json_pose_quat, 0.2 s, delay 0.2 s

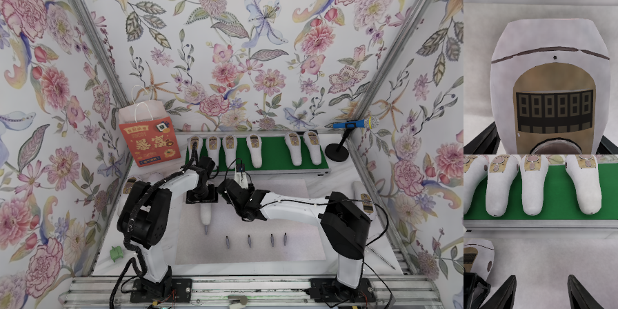R 339 41 112, 80 7 -60, 5 -100 -4, 54. L 326 183 27, 14 -3 -99, 3 -100 4, 80. Camera -136 62 875, 64 1 -76, 0 -100 -1
{"right": {"position": [0.339, 0.041, 0.112], "rotation": [0.032, -0.895, -0.014, -0.445], "gripper": 0.054}, "left": {"position": [0.326, 0.183, 0.027], "rotation": [0.018, 0.997, 0.019, 0.072], "gripper": 0.080}}

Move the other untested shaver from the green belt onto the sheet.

{"right": {"position": [0.391, 0.024, 0.117], "rotation": [0.076, -0.919, -0.035, -0.386], "gripper": 0.061}, "left": {"position": [0.327, 0.183, 0.060], "rotation": [0.014, 0.997, 0.023, 0.073]}}
